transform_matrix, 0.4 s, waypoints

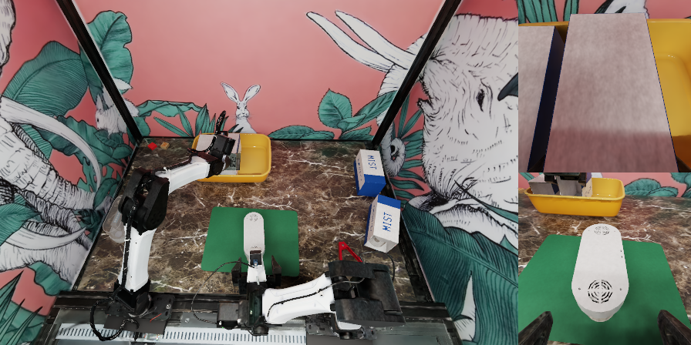R 134 -44 108, 91 11 -41, 12 -99 0, 95. L 542 113 95, 71 1 -71, 3 -100 1, 79. Camera -106 -73 878, 60 5 -80, 8 -100 0
right matrix: 0.403 0.119 0.907 0.134 0.051 -0.993 0.108 -0.044 0.914 0.003 -0.406 0.108; gripper: 0.095
left matrix: 0.708 0.026 0.706 0.542 0.027 -1.000 0.009 0.113 0.706 0.013 -0.709 0.095; gripper: 0.079

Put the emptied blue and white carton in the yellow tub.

right matrix: 0.408 0.122 0.905 0.134 0.059 -0.992 0.107 -0.044 0.911 0.009 -0.412 0.108
left matrix: 0.715 0.029 0.699 0.544 0.018 -1.000 0.022 0.116 0.699 -0.003 -0.715 0.079; gripper: 0.075
